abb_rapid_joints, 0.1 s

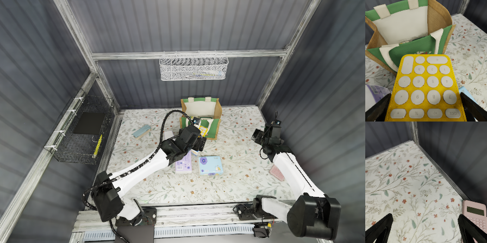R joints -8 68 47 -21 21 17, 333 -408 190, 65 -44 -62, -56 -83 -1, 90. L joints -52 87 75 -26 -19 -14, 318 -6 257, 72 -39 -58, -47 -88 0, 87. Camera -101 66 903, 62 -1 -78, -4 -100 -1
T_ROB_R: MoveAbsJ [-8.2,67.5,47.0,-20.6,21.1,17.3], vmax, fine, tool0;
T_ROB_R: g_MoveTo 89.6;
T_ROB_L: MoveAbsJ [-51.9,86.7,74.8,-25.8,-18.9,-14.0], vmax, fine, tool0;
T_ROB_L: g_MoveTo 87.0;

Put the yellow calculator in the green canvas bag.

T_ROB_R: MoveAbsJ [-14.0,66.2,38.9,-13.7,17.9,14.9], vmax, fine, tool0;
T_ROB_R: g_MoveTo 90.2;
T_ROB_L: MoveAbsJ [-48.8,93.2,85.5,-25.1,-22.6,-13.9], vmax, fine, tool0;
T_ROB_L: g_MoveTo 45.6;
